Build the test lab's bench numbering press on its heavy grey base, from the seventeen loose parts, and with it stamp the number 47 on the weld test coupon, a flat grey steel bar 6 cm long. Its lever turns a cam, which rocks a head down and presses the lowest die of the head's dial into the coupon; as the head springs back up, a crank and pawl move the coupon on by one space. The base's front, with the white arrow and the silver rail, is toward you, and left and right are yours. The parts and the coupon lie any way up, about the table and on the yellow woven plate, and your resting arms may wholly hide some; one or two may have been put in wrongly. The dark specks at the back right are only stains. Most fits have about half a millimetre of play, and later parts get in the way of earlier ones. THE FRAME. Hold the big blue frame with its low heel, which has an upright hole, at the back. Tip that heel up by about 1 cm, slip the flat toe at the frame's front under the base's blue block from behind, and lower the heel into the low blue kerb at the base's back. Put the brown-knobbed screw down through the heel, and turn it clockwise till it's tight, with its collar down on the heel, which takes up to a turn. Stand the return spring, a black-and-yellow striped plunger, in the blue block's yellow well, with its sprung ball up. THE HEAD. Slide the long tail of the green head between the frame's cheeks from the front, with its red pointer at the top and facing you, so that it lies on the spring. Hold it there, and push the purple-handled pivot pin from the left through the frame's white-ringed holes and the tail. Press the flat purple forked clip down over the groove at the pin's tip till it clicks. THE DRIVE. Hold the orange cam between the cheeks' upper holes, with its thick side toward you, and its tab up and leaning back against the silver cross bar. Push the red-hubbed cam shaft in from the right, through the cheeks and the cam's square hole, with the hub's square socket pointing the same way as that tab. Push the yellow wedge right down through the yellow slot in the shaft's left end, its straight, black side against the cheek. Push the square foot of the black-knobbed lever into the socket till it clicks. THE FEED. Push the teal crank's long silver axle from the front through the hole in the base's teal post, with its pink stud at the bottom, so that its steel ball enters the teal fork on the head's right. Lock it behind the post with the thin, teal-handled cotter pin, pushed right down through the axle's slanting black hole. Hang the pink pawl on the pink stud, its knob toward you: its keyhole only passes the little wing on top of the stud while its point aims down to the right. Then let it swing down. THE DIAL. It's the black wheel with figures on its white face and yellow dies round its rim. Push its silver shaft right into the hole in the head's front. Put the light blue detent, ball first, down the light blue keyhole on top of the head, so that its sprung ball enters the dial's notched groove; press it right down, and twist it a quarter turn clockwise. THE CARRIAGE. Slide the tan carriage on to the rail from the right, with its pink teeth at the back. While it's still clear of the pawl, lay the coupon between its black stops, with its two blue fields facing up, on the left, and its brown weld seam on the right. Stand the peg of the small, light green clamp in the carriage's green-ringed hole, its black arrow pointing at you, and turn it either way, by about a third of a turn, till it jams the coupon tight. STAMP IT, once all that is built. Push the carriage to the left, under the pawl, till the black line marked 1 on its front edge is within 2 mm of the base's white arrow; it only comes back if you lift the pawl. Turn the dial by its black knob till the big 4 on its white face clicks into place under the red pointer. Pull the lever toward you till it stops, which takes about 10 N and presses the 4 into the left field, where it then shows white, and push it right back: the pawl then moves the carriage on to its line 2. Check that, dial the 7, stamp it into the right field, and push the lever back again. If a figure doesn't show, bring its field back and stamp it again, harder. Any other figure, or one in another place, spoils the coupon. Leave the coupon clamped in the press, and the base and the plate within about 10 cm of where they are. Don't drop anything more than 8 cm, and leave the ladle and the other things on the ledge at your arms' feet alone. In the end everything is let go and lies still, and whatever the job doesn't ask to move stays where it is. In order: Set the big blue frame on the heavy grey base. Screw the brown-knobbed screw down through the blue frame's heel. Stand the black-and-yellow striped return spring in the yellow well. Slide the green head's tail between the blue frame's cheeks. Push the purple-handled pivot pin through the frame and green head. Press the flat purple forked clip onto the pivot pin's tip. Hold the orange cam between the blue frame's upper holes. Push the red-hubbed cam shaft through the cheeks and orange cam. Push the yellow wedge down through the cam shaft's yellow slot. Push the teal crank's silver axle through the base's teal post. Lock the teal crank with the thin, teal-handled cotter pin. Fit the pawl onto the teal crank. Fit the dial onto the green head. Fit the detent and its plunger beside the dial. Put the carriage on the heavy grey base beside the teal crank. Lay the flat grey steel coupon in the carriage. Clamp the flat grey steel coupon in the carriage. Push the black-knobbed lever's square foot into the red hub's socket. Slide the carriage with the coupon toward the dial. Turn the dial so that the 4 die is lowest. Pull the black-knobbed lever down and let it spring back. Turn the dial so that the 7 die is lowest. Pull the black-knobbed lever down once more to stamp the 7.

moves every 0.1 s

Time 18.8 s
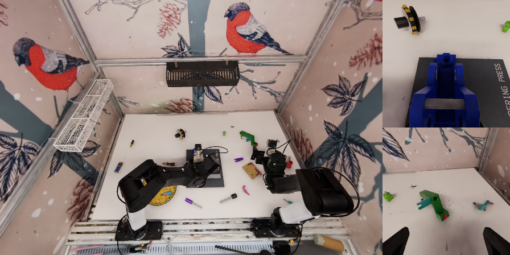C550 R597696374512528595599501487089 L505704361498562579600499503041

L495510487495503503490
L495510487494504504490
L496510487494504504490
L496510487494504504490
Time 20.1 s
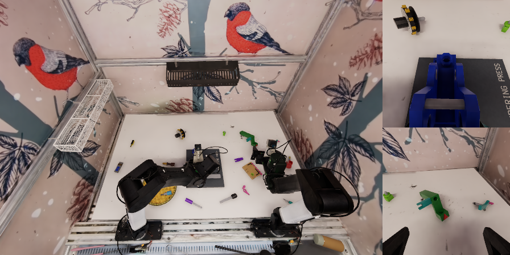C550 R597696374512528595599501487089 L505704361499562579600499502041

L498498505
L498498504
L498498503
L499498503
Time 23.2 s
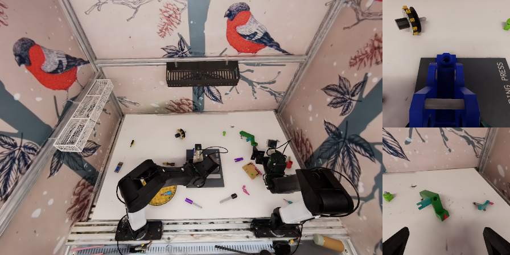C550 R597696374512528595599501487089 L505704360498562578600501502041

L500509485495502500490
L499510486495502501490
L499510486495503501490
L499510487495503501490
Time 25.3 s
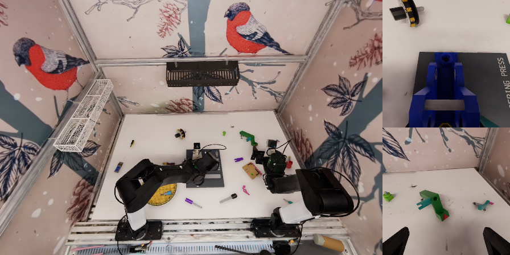C550 R597696374512528595599501487089 L504705360500569572600498502041

L501504501497500502490
L501504501497500502490
L501504501497500502490
L501504501497500502490
L501504501497500502490
L501506497497501502490
L501507494497502502490
L501508491497502502490
L500508491497502503490
L500508494496502502490
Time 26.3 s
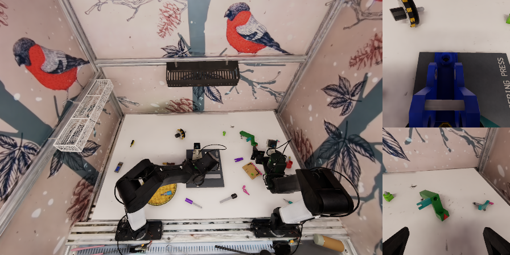C550 R597696374512528595599501487089 L504705360500569573600499502041

L500508496494501502490
L501506498494501501490
L501505501494500501490
L501505501494500501490
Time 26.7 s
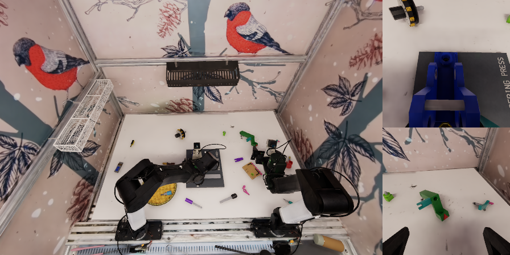C550 R597696374512528595599501487089 L504705360500570572600498502041

L501505500495500501490
L501504499496500501490
L501504499496500501490
L501504499496500501490
L501504499496500501490
L501504499496500501490
L501504499496500501490
L501503500498500501490
L500501500499500500490
L500501500499500500514
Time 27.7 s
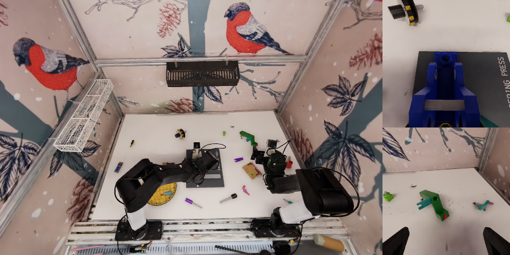C550 R597696374512528595599501487089 L504705360500570571600498501041

L500501500499500500514
L500501500499500500514
L500499503
L499498505
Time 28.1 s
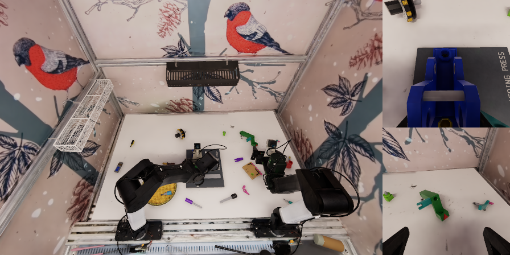C550 R597696374512528595599501487089 L504706358501572569600499500054

L500498505
L501497497
L501497489
L500497482
L499497478
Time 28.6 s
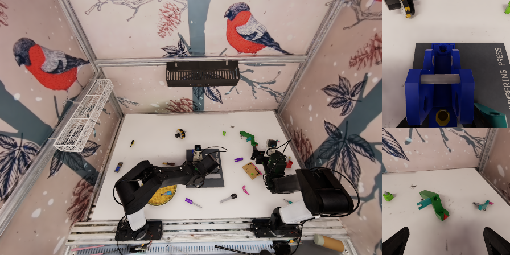C550 R597696374512528595599501487089 L505706356502572569600498500054

L487495474499493498491
L476494471496487496491
L467492469492482494495
L465492468490479493500
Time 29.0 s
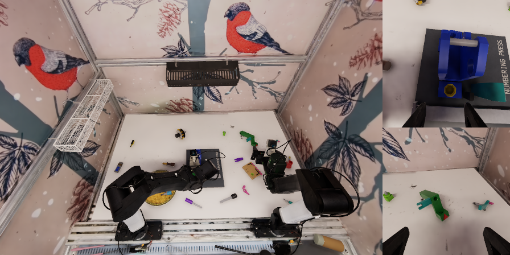C550 R597696374512528595599501487089 L501703346501575566599491509046

L465494470488478493500
L467498470485478493500
L469501473484478494500
L471500476484478494500
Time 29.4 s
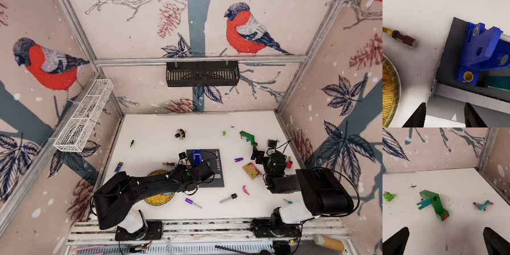C550 R597696374512528595599501487089 L493700338496583556594484531046

L474497482485478493500
L477493488486477492500
L480492493486477492500
L482494496486478492500
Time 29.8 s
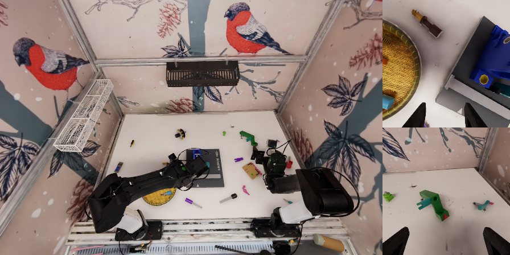C550 R597696374512528595599501487089 L487698335492589544583481553046

L483497499486478492500
L484498501486478492500
L486500506487478492500
L487502509486479493500
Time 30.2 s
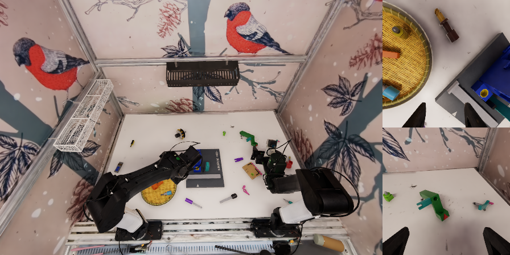C550 R597696374512528595599501487089 L482697337492594534568480571046

L487508512486479494500
L487512514485479494500
L487515518485479494500
L488516522485479494500
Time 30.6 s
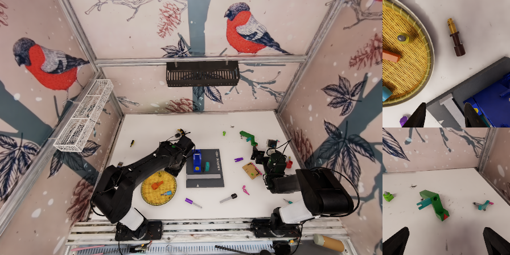C550 R597696374512528595599501487089 L477698345494598521545484588046

L489518525486480494500
L490519523487482494500
L492517516488486495500
L494515512490489496500
